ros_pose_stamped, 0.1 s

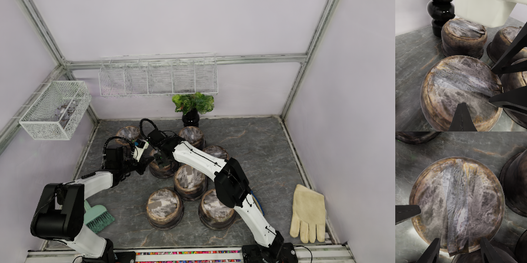R 384 93 108, 42 19 -89, 45 -89 2, 50. L 395 161 107, 57 -68 -47, -72 -69 12, 0. Camera -135 -46 893, 66 -1 -76, -5 -100 -2
right_pose: {position: {x: 0.3842, y: 0.0926, z: 0.1080}, orientation: {x: -0.945, y: -0.227, z: -0.231, w: 0.047}}
right_gripper: {position: 0.0499}
left_pose: {position: {x: 0.3946, y: 0.1613, z: 0.1068}, orientation: {x: 0.800, y: -0.306, z: 0.451, w: 0.250}}
left_gripper: {position: 0.0000}

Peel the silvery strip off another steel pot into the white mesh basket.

right_pose: {position: {x: 0.3826, y: 0.0964, z: 0.0938}, orientation: {x: -0.944, y: -0.230, z: -0.231, w: 0.052}}
right_gripper: {position: 0.0501}
left_pose: {position: {x: 0.3972, y: 0.1624, z: 0.0949}, orientation: {x: 0.803, y: -0.301, z: 0.450, w: 0.249}}
